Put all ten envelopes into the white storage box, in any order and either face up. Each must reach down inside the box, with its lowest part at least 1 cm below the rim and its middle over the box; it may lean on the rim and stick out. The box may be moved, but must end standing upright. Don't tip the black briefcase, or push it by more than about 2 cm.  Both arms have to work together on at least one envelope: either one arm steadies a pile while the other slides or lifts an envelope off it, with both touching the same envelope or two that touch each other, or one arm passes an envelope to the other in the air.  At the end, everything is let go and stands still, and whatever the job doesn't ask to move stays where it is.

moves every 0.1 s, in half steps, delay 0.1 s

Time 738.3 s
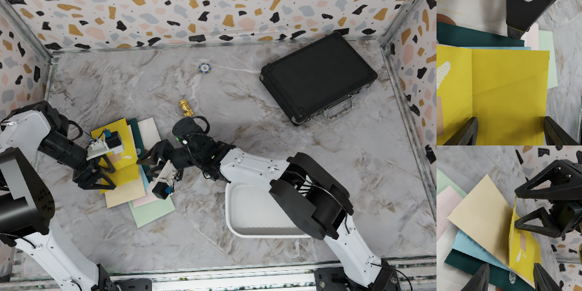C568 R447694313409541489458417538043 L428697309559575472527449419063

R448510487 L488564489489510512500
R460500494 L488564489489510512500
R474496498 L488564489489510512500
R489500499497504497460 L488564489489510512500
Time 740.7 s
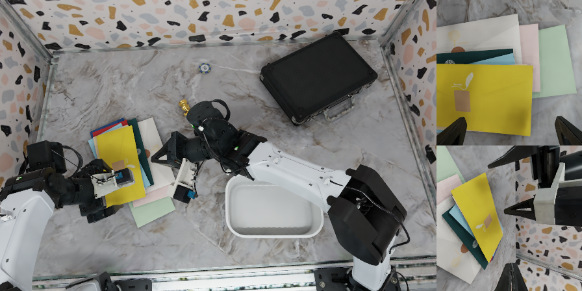C568 R462669309411546494454411499000 L433689300539589524530513405086

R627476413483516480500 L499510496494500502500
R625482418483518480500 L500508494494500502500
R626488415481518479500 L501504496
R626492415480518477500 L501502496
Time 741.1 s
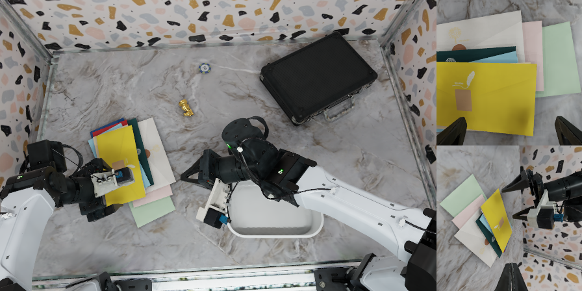C568 R483661294414551499449414506000 L433690301538589524530513406086

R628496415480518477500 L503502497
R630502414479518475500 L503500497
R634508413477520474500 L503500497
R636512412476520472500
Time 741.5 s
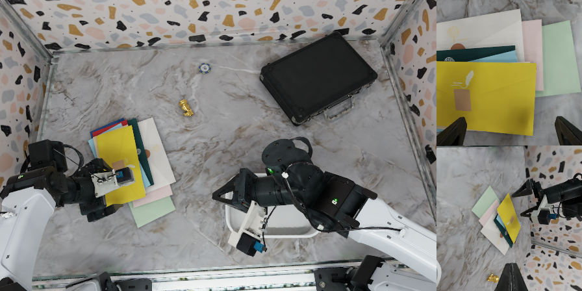C568 R501654283417556504445418513000 L433690300537590523530512405086

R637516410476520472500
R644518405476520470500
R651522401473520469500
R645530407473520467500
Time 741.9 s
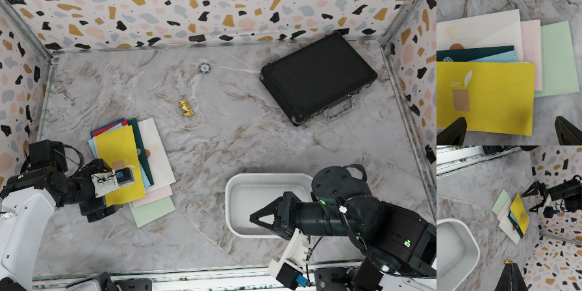C568 R518649271420560508443421520000 L433690300538590523530512405086

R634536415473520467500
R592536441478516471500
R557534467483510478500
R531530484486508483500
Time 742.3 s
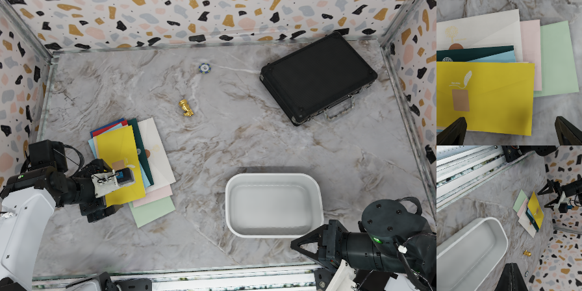C568 R534648260426567510438427529000 L433690300538590523530511405086

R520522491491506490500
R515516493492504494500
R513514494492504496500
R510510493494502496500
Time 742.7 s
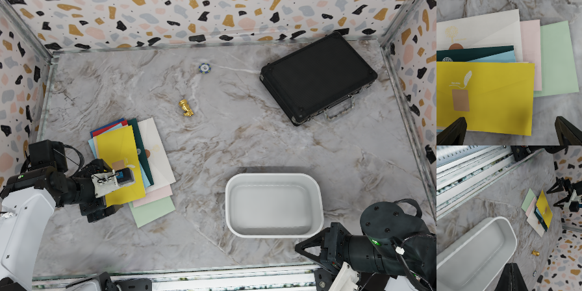C568 R536651259430571509435431532000 L433690300538590523530511405086

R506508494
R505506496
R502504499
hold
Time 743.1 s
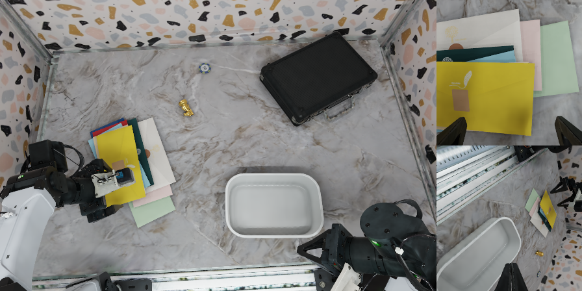C568 R537651258431572508434433534000 L433690300538590523530511405086

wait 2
R472490517497498505514 L489498506500506500500
R443474533495496510511 L480498511500512500500
R404488556492494513515 L481498512500510500500
R377498569493492519506 L486496509502508499500
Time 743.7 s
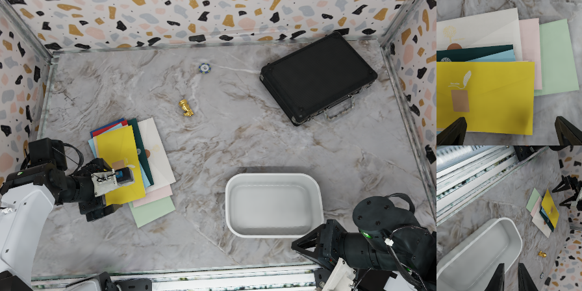C568 R532653262432573504434435538014 L431690301538590520527510404086

R370514573497490524512 L494496502504506499500
R372520573498490528508 L496496501
R374528572499490530512 L497496503
R374524572500490532508 L497494503
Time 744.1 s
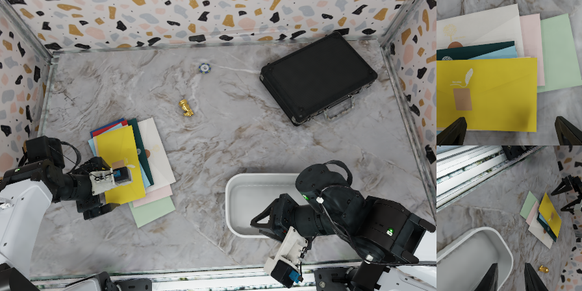C568 R514661273429571497434436540029 L431690301538590520525511404086

R374522572500490532512 L499496503
R374524572497490530508 L499496503
R374522572497490530506
R371514575500490532500
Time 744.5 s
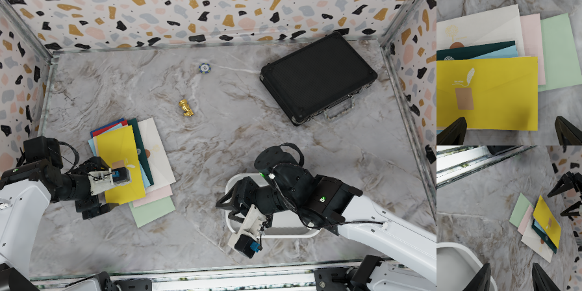C568 R500672282426566491437435542041 L431690301539590521525511404086

R369508578500490534500
R371510577500490532500
R375516574499490530500
R378522571497488528500
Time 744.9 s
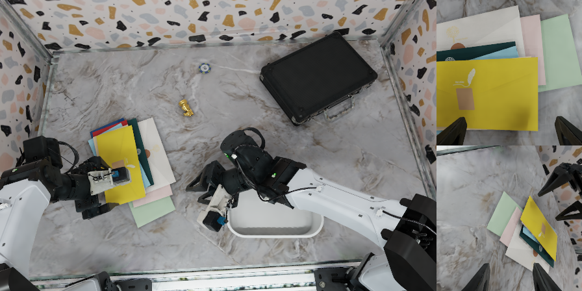C568 R482680293420559486442431543042 L431690301539590521525512404086

R376532573496488527500
R373540574495488525500
R385546568495488523500
R401548557492488521500
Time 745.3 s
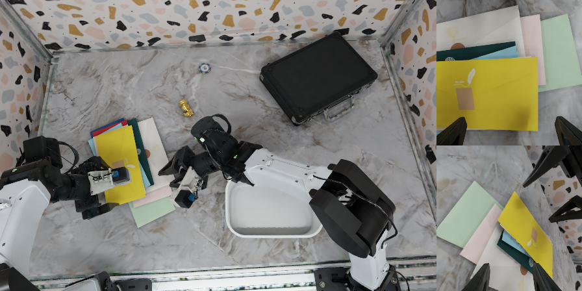C568 R463689305416550481447427543042 L431690301539590521525512404086

R439528532495490516500
R467508515497492511500
R486490502499494509500
R488484502501496508500
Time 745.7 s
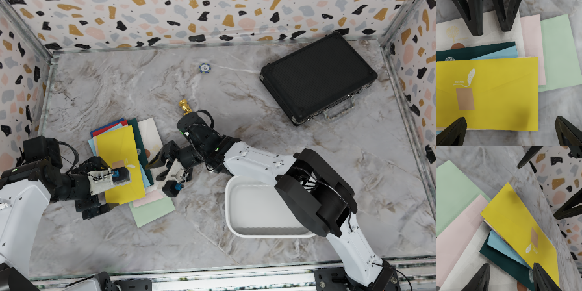C568 R454695310414545476449426543042 L431690301539590521525512404086

R489490504500498506500
R490492503
R490494503
R494500502
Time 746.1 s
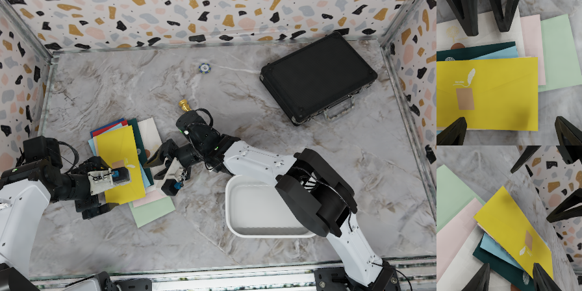C568 R453693311413543476450424543042 L431690301539590521525512404086

R498508501
R500512500
R502508499
hold
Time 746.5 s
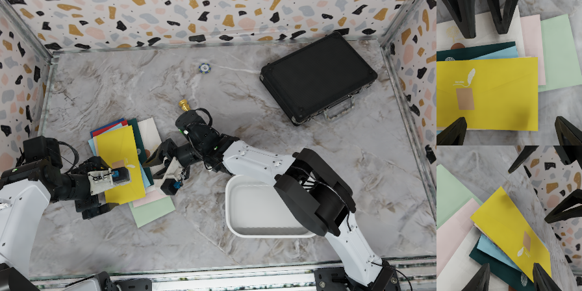C568 R452694311413542475451424543042 L431690301539590521525512404086

hold
hold
L487514498
L473530494
L477550495
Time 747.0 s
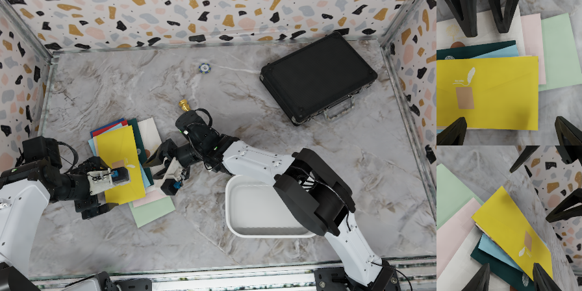C568 R452694311413543475451424543042 L430690301539590521526511404086

L490564495
L503554495503506501500
L503536501503506503500
L502520506506504504500
